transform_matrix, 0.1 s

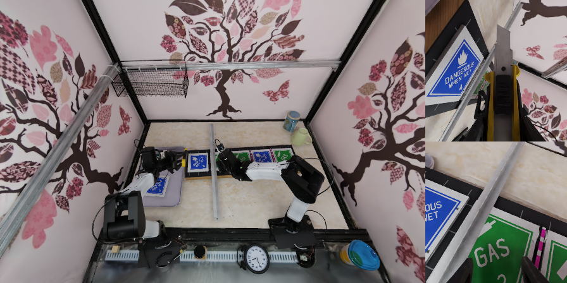R 347 -27 79, 73 23 -64, 36 -93 7, 54. L 346 180 151, 51 -78 -35, 45 -11 89, 40. Camera -148 54 902, 61 -4 -79, -10 -99 -3
right matrix: 0.583 0.359 0.729 0.347 0.285 -0.930 0.231 -0.027 0.761 0.073 -0.645 0.079; gripper: 0.054
left matrix: 0.735 0.447 0.509 0.346 0.610 -0.109 -0.785 0.180 -0.296 0.888 -0.353 0.151; gripper: 0.040

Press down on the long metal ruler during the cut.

right matrix: 0.528 0.354 0.772 0.358 0.223 -0.935 0.276 -0.016 0.819 0.026 -0.573 0.107; gripper: 0.055
left matrix: 0.745 0.450 0.492 0.344 0.591 -0.104 -0.800 0.180 -0.308 0.887 -0.344 0.156; gripper: 0.000
